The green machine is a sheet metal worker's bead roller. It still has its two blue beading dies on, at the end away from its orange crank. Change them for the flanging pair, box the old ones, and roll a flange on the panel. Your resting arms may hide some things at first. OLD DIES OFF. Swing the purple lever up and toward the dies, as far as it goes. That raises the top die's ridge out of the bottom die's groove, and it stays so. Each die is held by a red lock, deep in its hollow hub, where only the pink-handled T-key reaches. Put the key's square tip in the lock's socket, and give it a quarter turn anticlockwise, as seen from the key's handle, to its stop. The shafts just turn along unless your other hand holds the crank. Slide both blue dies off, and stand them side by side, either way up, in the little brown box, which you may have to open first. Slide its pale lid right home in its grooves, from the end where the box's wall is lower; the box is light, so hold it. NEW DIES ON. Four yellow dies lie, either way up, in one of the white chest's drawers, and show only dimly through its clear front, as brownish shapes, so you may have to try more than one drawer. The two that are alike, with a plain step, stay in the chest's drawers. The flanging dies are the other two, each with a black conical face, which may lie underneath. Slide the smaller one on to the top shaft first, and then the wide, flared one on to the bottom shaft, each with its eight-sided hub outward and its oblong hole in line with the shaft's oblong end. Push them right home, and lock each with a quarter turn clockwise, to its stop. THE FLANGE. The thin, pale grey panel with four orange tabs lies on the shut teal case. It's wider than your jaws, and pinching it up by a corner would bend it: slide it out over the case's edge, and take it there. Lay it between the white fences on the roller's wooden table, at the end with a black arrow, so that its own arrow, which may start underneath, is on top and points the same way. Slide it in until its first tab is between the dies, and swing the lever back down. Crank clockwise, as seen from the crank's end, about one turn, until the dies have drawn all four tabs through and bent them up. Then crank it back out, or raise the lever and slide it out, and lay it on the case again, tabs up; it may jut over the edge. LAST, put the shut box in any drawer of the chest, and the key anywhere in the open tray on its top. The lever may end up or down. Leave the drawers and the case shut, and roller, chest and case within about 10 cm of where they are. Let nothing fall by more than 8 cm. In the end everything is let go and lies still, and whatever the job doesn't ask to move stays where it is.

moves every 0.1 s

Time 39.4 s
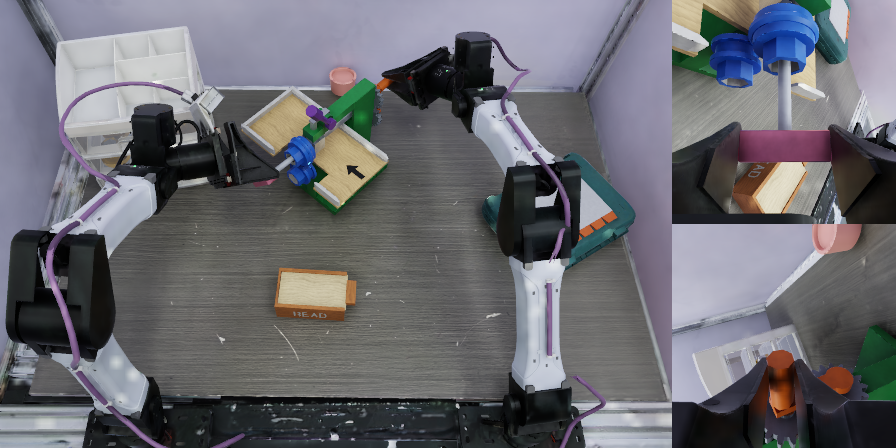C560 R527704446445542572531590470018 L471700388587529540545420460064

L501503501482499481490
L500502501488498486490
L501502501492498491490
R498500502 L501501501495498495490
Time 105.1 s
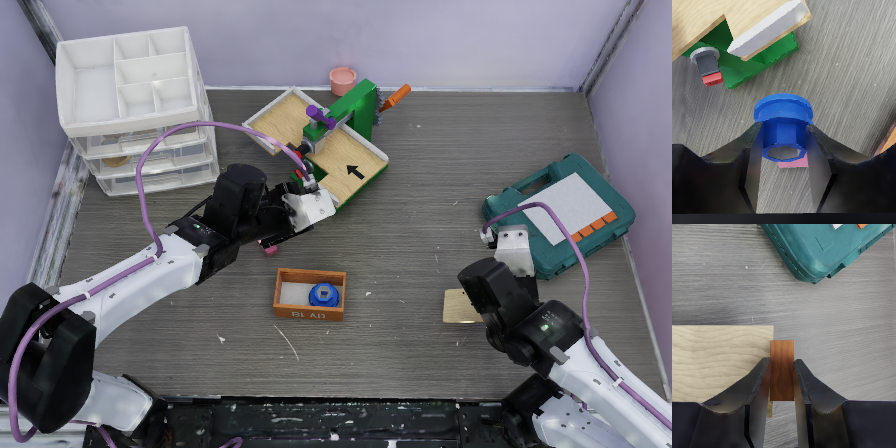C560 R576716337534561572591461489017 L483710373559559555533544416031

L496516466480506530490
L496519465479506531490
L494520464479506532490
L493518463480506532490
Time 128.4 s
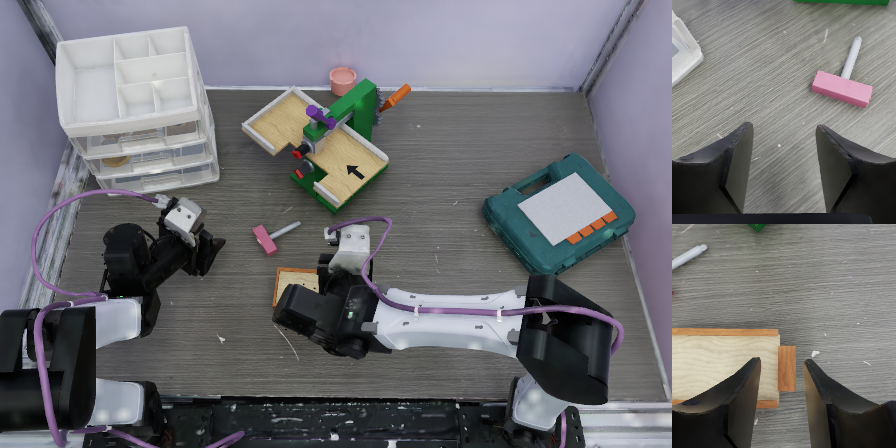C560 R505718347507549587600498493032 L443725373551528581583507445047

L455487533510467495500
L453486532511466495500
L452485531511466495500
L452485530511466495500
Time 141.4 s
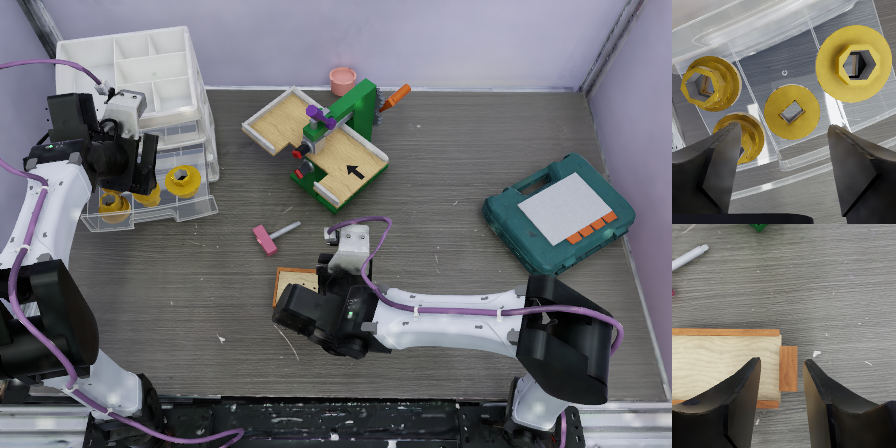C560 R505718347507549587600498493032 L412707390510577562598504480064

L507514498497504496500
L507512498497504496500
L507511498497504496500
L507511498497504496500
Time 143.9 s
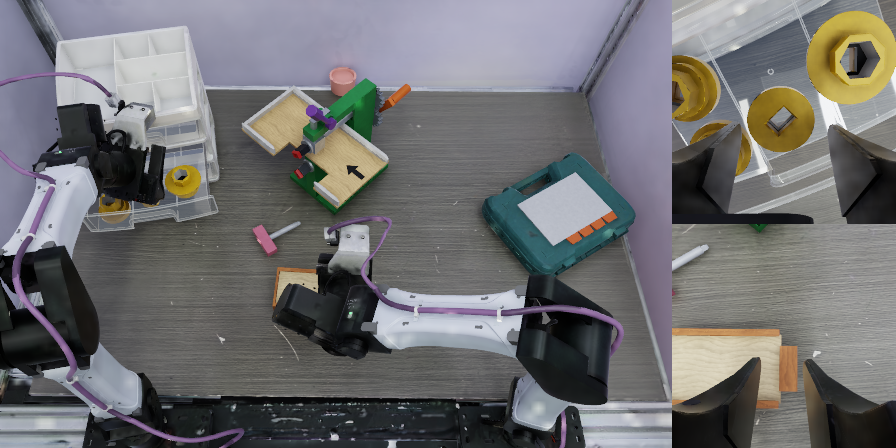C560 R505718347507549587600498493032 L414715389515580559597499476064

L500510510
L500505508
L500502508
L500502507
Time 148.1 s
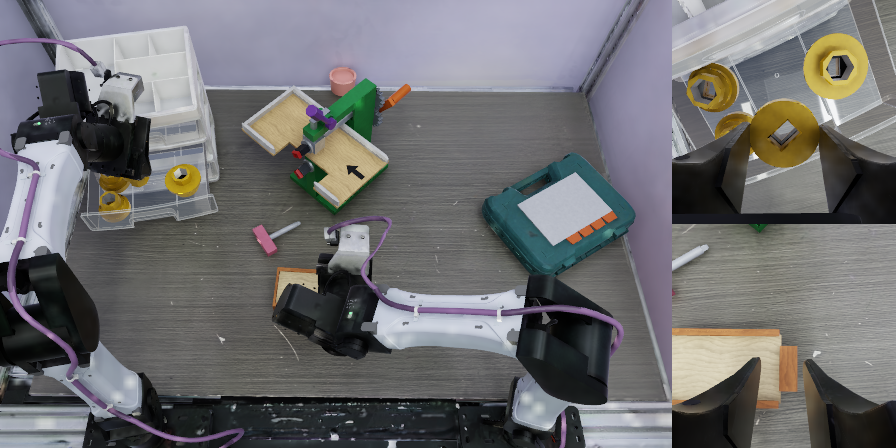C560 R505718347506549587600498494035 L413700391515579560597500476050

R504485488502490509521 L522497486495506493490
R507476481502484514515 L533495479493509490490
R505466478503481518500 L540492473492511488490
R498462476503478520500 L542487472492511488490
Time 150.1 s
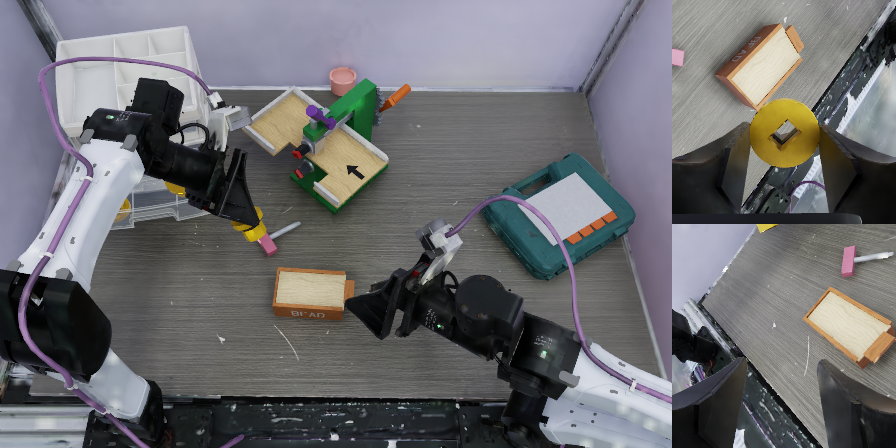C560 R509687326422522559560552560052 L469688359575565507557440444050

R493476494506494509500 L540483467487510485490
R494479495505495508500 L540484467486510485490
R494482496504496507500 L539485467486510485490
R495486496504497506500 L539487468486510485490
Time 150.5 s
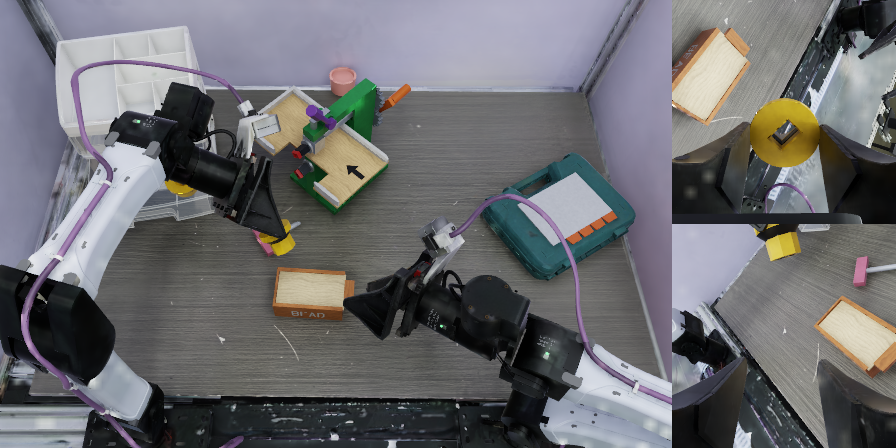C560 R508683326419517557556553564052 L480684350583556494543430443050

R497490498503498504500 L539488470486510485490
R499494499502499502500 L527491478488507489490
L525491481489506489490
R500503500 L522492483489505490490
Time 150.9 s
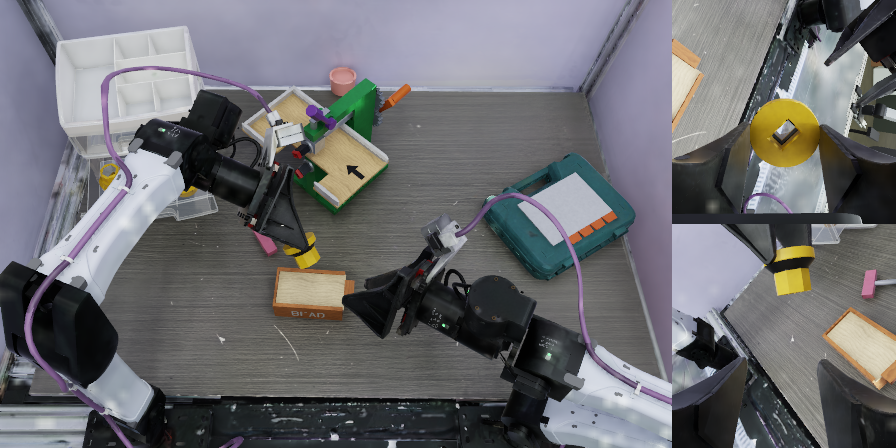C560 R507680325418512556553553566052 L489681344587546483531422445050

R500504500 L523494483489506491490
R500504500 L519495485491505493490
R500503500 L516495487492504493490
R501503500 L513497489492504494490
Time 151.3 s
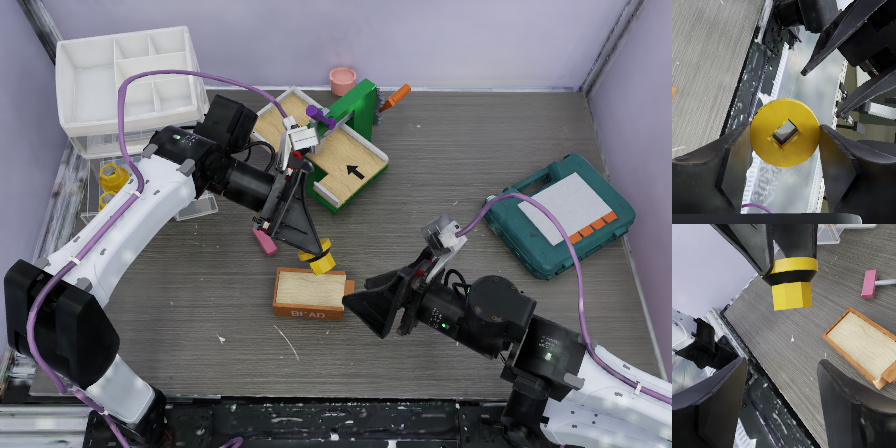C560 R507680325418512556553553566052 L495680341589540478524418447050

R501503500 L512498489492504495490
R501502500 L511496489493504495490
R500503500 L510498490492503496490
R500503500 L510499491492503496490
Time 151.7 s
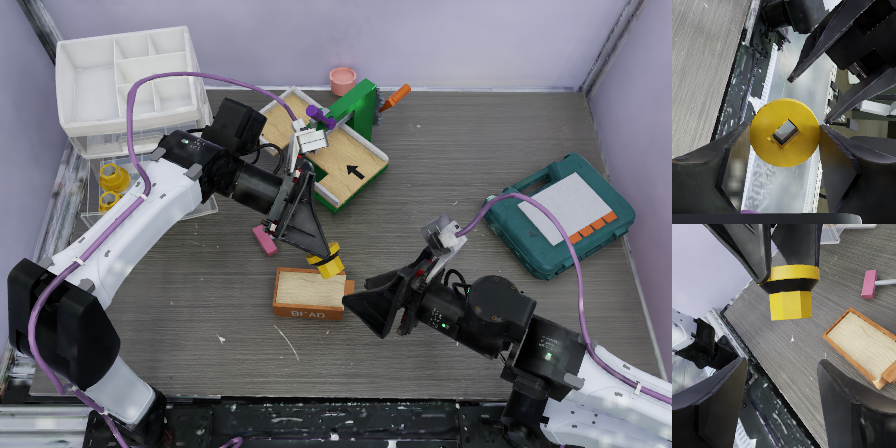C560 R507680325418512556553553566052 L498679339589537474519417448050

R501503500 L510499491492503496490
R501502500 L508499491493503496490
R501502500 L506500493494503497490
R500503500 L503501494494502498490
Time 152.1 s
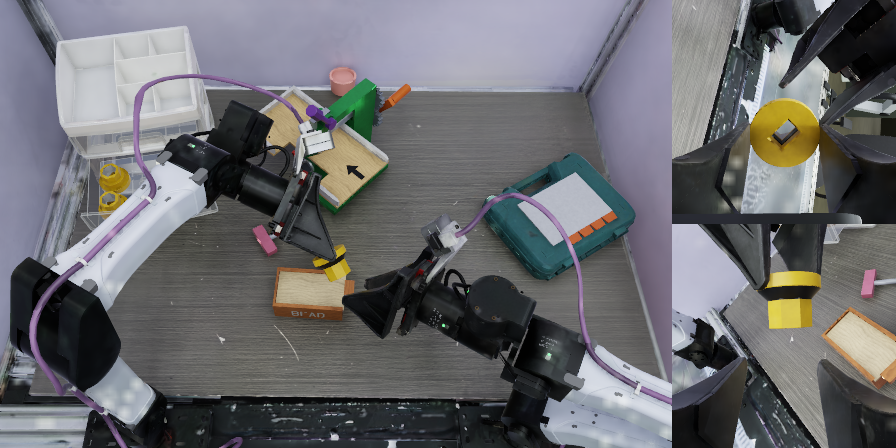C560 R508680325418513556553553566052 L500678338590534472517415450050

R500502500 L502501495495502499490
L501501495495502499490
L501501495495502499490
L501501495495502499490
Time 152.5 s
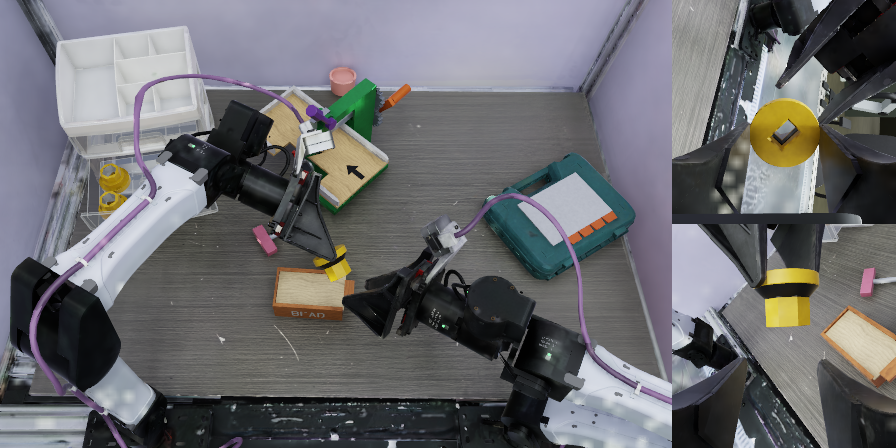C560 R508681325418513556554553566052 L500678338590533472515415450050

L501502496495501500490
L501503497495501500490
L500504498496500501490
L500504499
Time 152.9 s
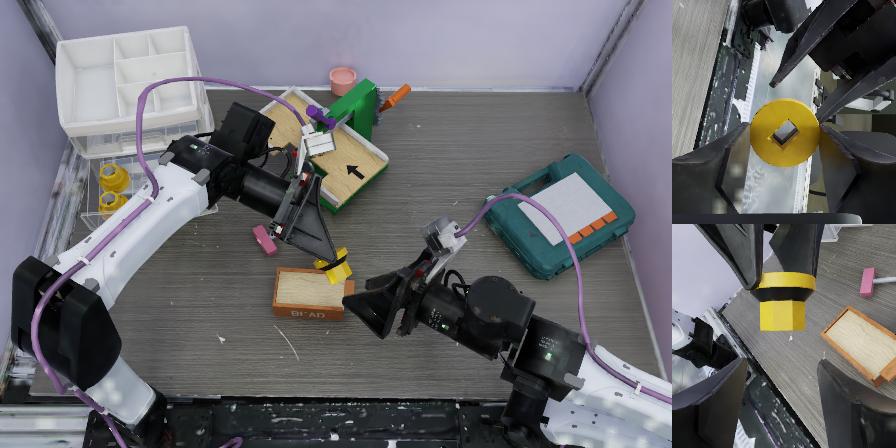C560 R508681325418513556554553566052 L500678337590531470514413453050

L500503500
hold
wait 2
R496499505
R491498509
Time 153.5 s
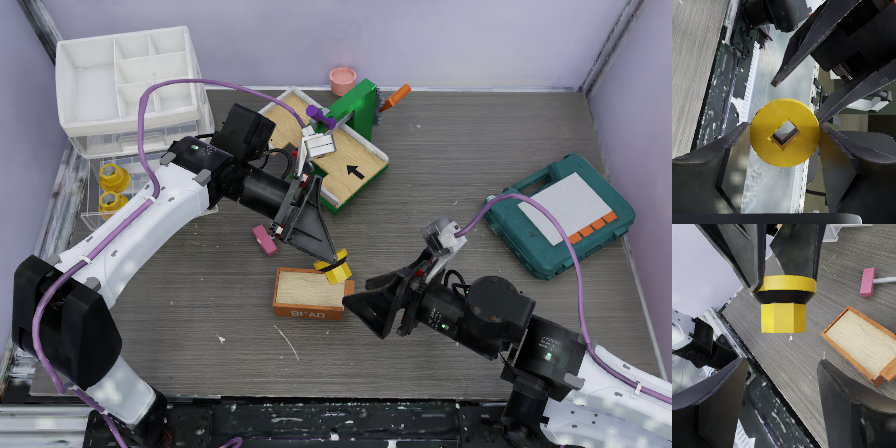C560 R507681325418514556554553565052 L500678337590531469515413454050

R488496512
R486493512
R488485512502499505500
R491478508503499507500
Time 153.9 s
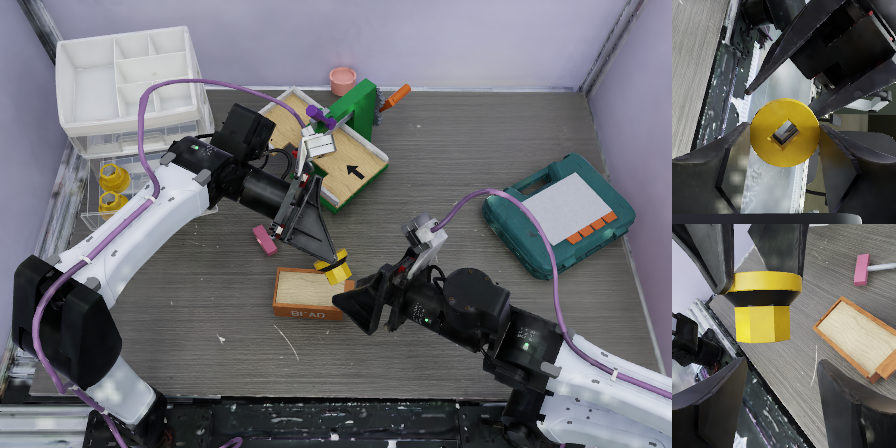C560 R504687328420520556557552563052 L500678337590531469515413454050

R492475507504499508500
R491474507504499507500
R490477509504499506500
R490479510503499506500
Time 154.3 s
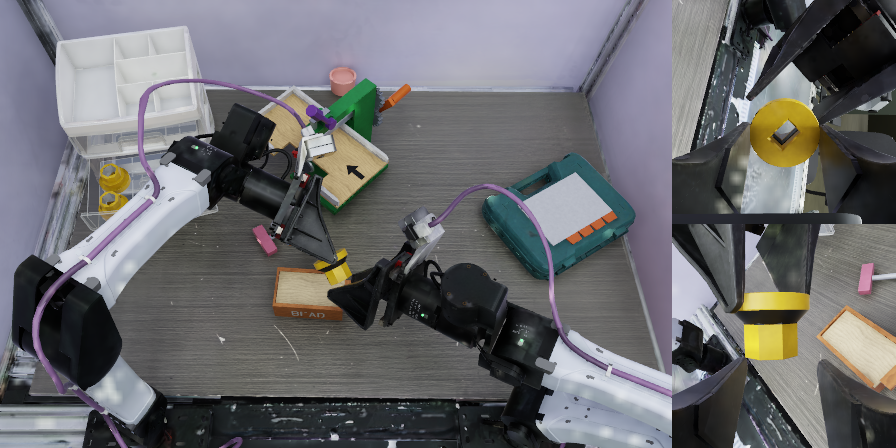C560 R502685330419518556556553564052 L500678337590531469515413454050

R492480509503499506500
R495481506503499505500
R496479504504499506500
R497479503504499506500
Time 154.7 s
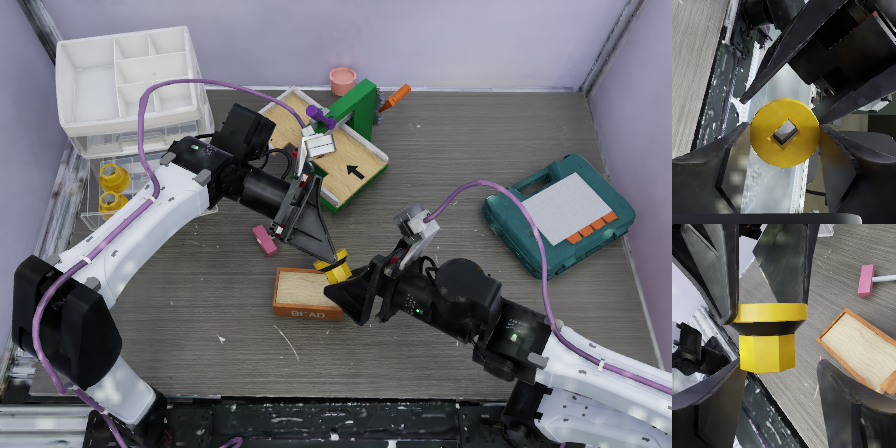C560 R501685331419518556556553564052 L500678337590531469515413454050

R497481503503499505500
R497482503503499505490
R498484503503499504490
R498489502502500503493
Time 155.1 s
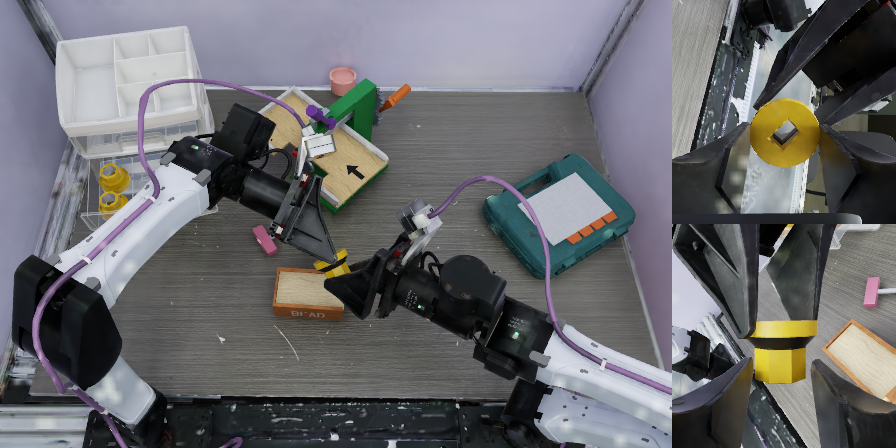C560 R501681331418514556553554565043 L500678337590531469515413454050

R499496501
hold
hold
R500502500500500499478
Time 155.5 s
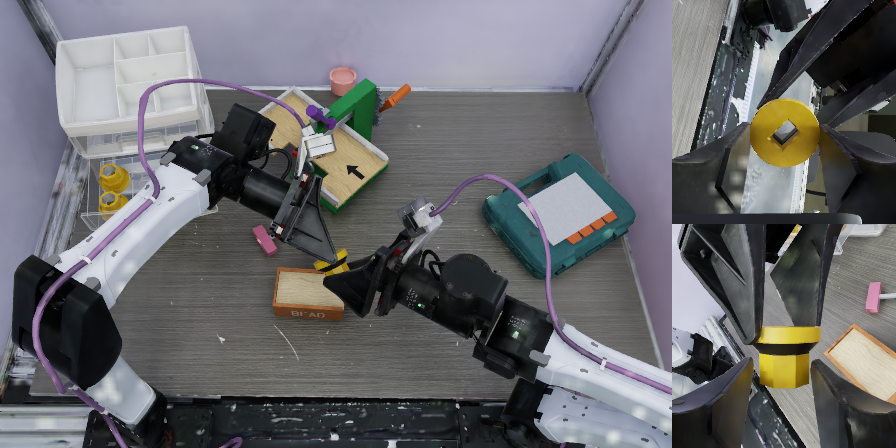C560 R500680332418513556553554566040 L500678337590531469515413454050

R500501500500500499478
R500501500500500499485
R500500499500499500489
R499500499500499500489
R500500499500499500489
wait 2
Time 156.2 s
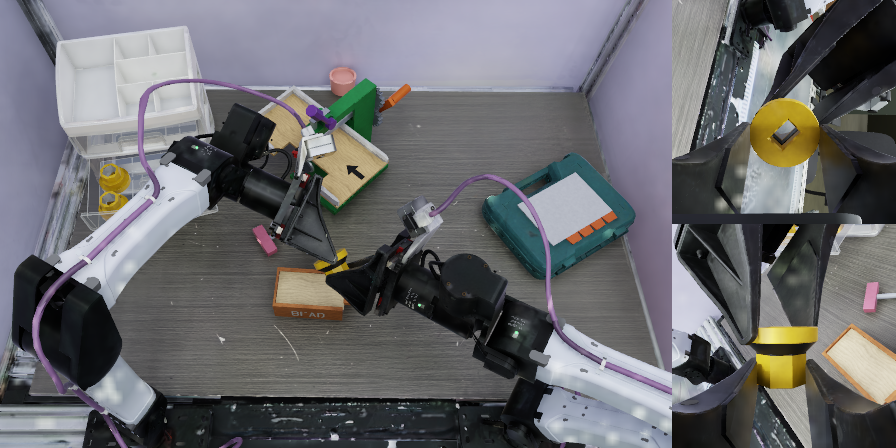C560 R501680332418513556554553565033 L500678337590531469515412454050

L500500500500500500514
L500500500500500500506
L500500500500500500505
hold
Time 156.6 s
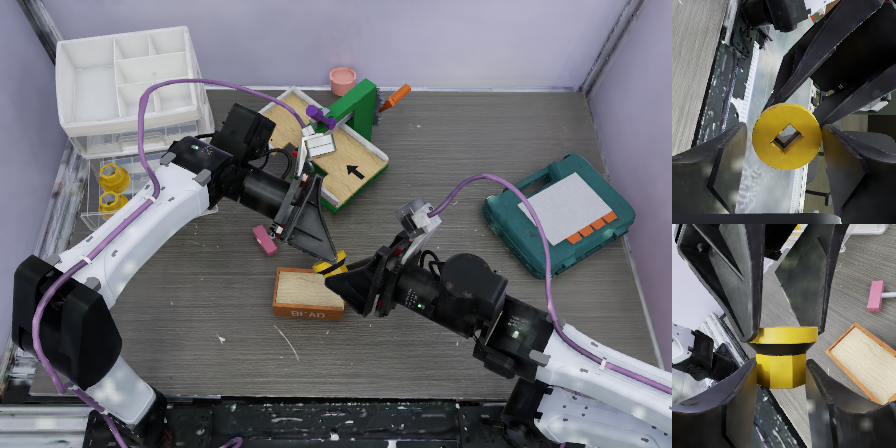C560 R500680331417513554552553567033 L500678337590531469515412454056

hold
R501500502
R501500502
L500500500500500500512
L500500500500500500512
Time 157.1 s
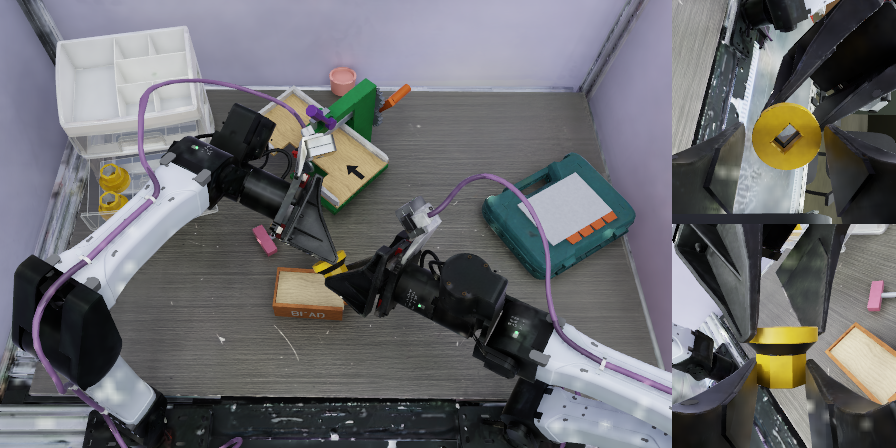C560 R500680331417513554552553567033 L500678337590531469515412454063

L500500500500500500509
hold
hold
hold
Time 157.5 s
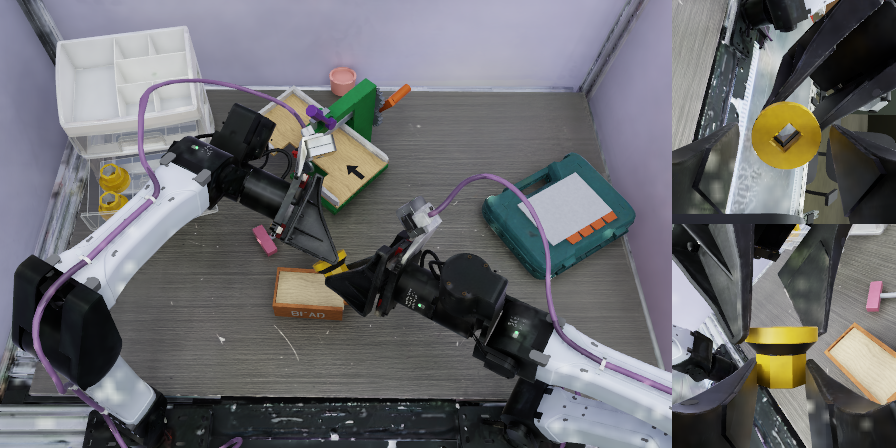C560 R500680331417513555553553566033 L500678337590531469515412454067

hold
hold
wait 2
L488497505
L476493509501500501500
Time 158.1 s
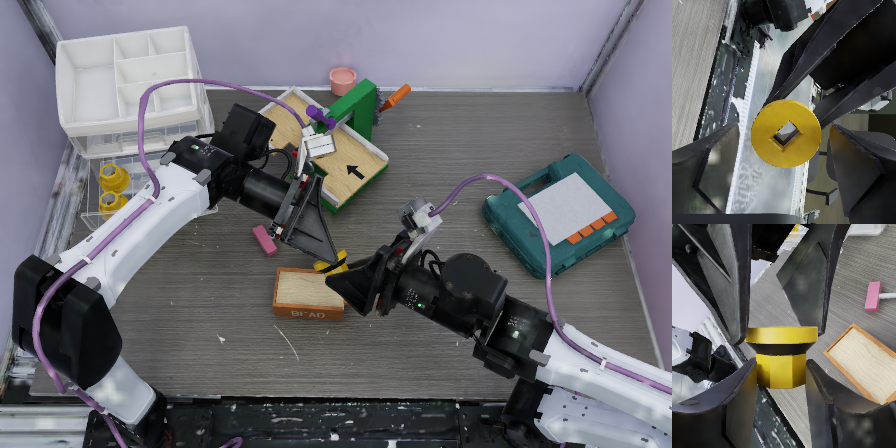C560 R500680332418513555553553566033 L500678337590532469515413453067

L468497514506500504500
L464503517511499506500
L465513513515500510500
L468520512518500513500
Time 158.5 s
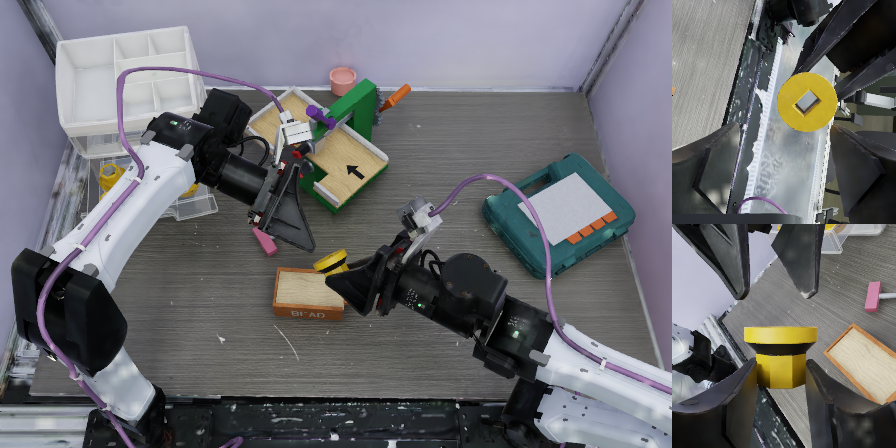C560 R500680332418513555553553566033 L491679343588539475520419444067

L468522515521501515500
L466522518522501517500
R495504509497506502490 L463519519523502517500
R490507519494512504490 L460517519523502518500
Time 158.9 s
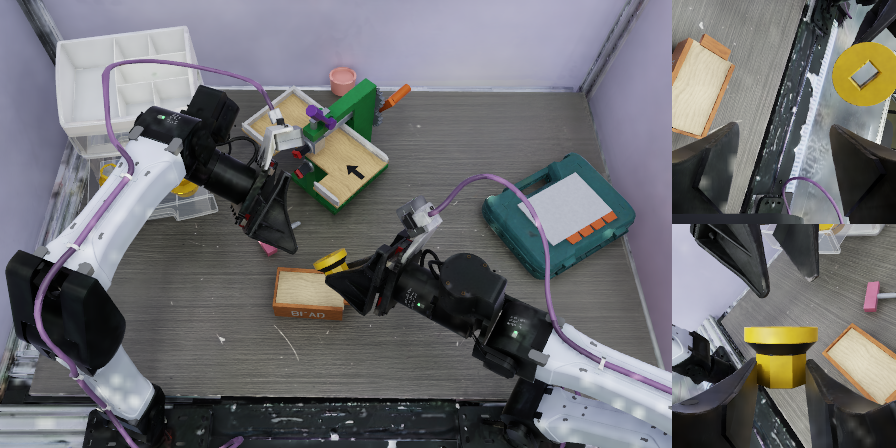C560 R500681333419513557554554564033 L483686348581556483530436429067

R484510529491518507490 L457515518522503519500
R482507534491522509490 L455513517522504520500
R480503535491524512490 L453509517522505520479
R481497535492525514490 L451507517521506521479
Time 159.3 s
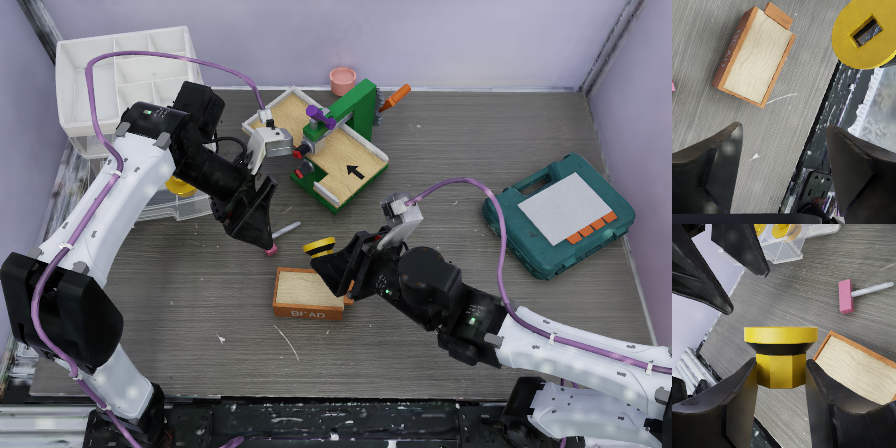C560 R495689343432521571566560545033 L473692354569572493537456418055

R481492537493527516490 L451506519519507521485
R481494537492527515490 L452505521518507520500
R482499536491527514490 L454507524515507519500
R483502535491526514490 L455511526513507519500
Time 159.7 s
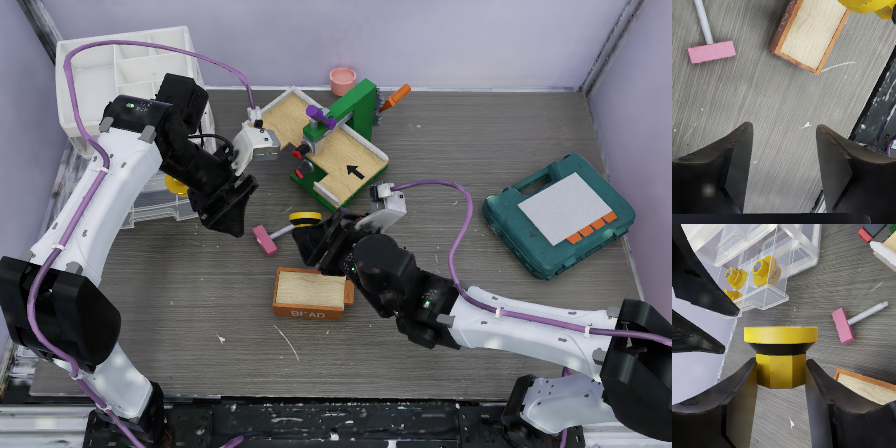C560 R488690355450521584568570522033 L461694360555583503537478410047

R484504534491526513490 L457513528510507519500
R484507532490526512490 L457516528508507519500
R484510531490526511490 L457515528507507518500
R485514529488526510490 L455513526507508518500
